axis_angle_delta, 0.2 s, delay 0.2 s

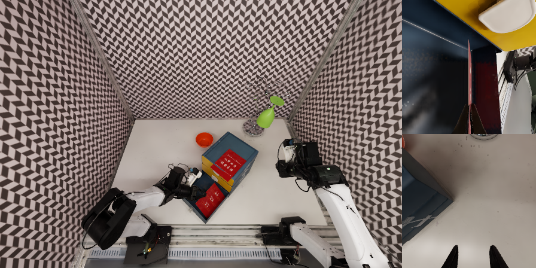R 234 -284 232, 56 6 -83, 9 -100 -1, 30. L 164 56 72, 2 -86 -51, -44 -47 77, 1. Camera -113 55 889, 63 2 -78, 1 -100 -2

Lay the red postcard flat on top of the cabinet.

right position: 0.0 0.0 0.0; rotation: -0.36 -0.53 0.77 0.1; gripper: 3.0
left position: -0.6 1.0 3.2; rotation: -0.01 0.92 0.39 1.8; gripper: 0.0
